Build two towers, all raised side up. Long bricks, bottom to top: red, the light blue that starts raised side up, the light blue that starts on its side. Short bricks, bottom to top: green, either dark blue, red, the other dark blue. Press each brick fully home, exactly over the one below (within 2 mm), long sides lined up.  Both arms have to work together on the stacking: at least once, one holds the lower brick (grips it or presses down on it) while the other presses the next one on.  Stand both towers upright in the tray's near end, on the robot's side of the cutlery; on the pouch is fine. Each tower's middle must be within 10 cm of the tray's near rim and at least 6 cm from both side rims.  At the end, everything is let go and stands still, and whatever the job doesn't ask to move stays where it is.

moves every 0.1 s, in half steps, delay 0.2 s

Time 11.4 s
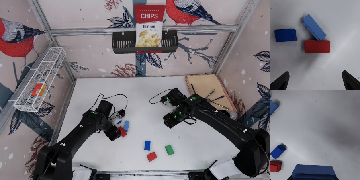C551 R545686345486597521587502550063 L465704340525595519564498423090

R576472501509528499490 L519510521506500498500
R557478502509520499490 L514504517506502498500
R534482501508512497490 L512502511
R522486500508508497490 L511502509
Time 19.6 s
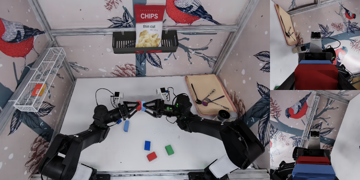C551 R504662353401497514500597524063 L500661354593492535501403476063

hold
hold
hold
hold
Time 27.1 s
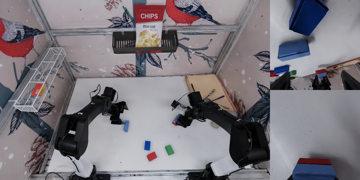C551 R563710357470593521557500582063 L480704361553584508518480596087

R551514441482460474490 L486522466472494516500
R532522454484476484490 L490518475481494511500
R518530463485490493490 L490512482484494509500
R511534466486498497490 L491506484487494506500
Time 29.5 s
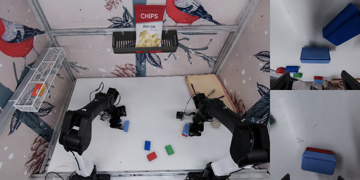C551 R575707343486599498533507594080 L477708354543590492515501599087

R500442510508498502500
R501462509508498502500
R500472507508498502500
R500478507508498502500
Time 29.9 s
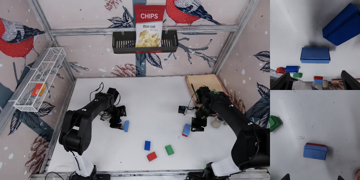C551 R576697345486599500534505594080 L477708354543590492515501599087

R498478508508498502500
R500478510509498503500
R500478510511498502500
R500480510508498502500
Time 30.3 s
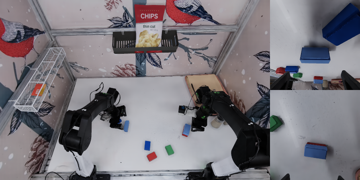C551 R576696344486599499534505594080 L477708354543590492515501599087

R497486507507496503500
R498494504
hold
hold
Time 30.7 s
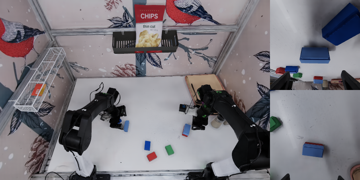C551 R576693346485599503533502594080 L477708355543590492515501599087

hold
hold
hold
hold
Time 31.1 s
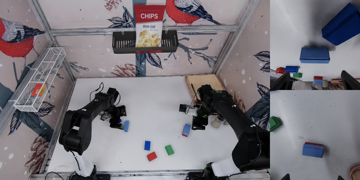C551 R576693346485599503532502595080 L477708355543590492515501599087

L511516505504500499500
L520534511508500497500
L521550505504500499500
L521562495
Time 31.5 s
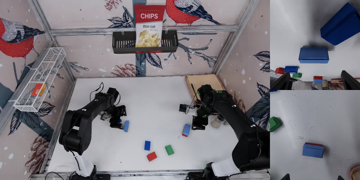C551 R576693346484599503532502595080 L478708355543590494515499599087

L514552488497500502500
L507540485497500502500
L502522489
L500514493
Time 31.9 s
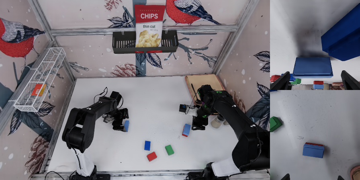C551 R576694345484599503532502595080 L480716355543590493516500599087

L500510493497500502496
L499508491
L499508491497500502491
L499504491498500501494
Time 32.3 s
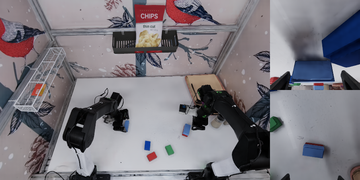C551 R576694345484599503532502595080 L481718355543590493516500599085

L499504491498500501489
L498502494498500501492
L498500497498500501460
L499498498500500500460
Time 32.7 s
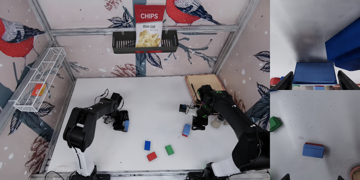C551 R576694345484599503532502595080 L481719354543590492517501599073

L499498498500500500460
L499498498500500500460
L499498498500500500460
L495476489495500503490
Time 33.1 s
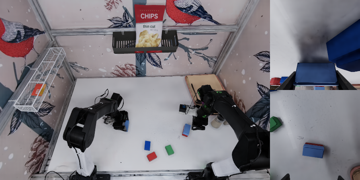C551 R576694345484599503532502595080 L481719354543590492517501599063

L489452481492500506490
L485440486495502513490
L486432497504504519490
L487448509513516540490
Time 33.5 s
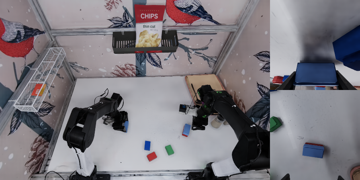C551 R576694345484599503532502595080 L480717352541591489517505599063

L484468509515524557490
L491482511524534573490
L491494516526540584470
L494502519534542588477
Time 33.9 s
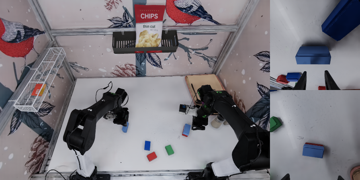C551 R576694345484599503532502595080 L481709353524597493525501597026

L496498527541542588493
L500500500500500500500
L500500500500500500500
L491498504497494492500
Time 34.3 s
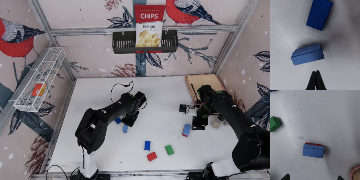C551 R576694345484599503532502595080 L486710353489599506547500588000

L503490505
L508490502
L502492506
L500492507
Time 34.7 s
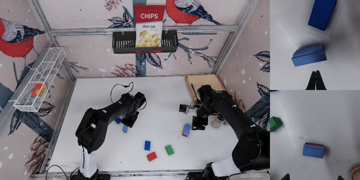C551 R576694345484599503532502595080 L485711353490599503545502589000

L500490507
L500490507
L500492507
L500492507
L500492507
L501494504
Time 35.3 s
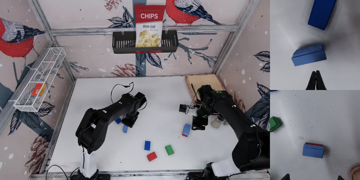C551 R576694345484599503532502595080 L485711353490599504546501589000

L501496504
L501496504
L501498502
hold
